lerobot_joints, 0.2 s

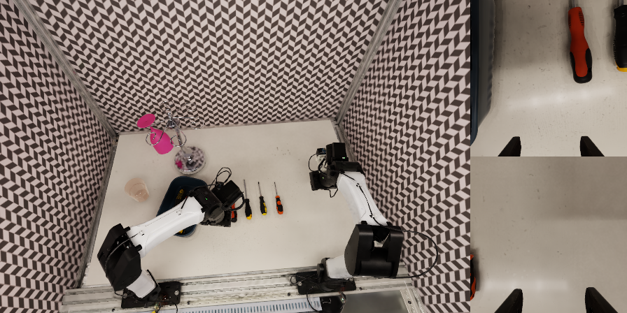R joints -7 85 65 -51 -3 -8, 328 -338 131, 34 0 -94, 1 -100 0, 50. L joints -53 95 76 -63 -8 -44, 217 56 119, 18 -3 -98, -15 -99 0, 49. Camera -93 -8 993, 55 -1 -84, -7 -100 -3
{"right_j1.pos": -7.1, "right_j2.pos": 84.7, "right_j3.pos": 65.3, "right_j4.pos": -50.6, "right_j5.pos": -3.0, "right_j6.pos": -7.5, "right_grip.pos": 55, "left_j1.pos": -53.1, "left_j2.pos": 95.3, "left_j3.pos": 76.0, "left_j4.pos": -62.8, "left_j5.pos": -7.8, "left_j6.pos": -44.2, "left_grip.pos": 54}

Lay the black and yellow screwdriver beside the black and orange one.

{"right_j1.pos": -7.1, "right_j2.pos": 84.7, "right_j3.pos": 65.3, "right_j4.pos": -50.6, "right_j5.pos": -3.0, "right_j6.pos": -7.5, "right_grip.pos": 55, "left_j1.pos": -52.7, "left_j2.pos": 91.4, "left_j3.pos": 72.6, "left_j4.pos": -61.9, "left_j5.pos": -9.2, "left_j6.pos": -42.6, "left_grip.pos": 56}
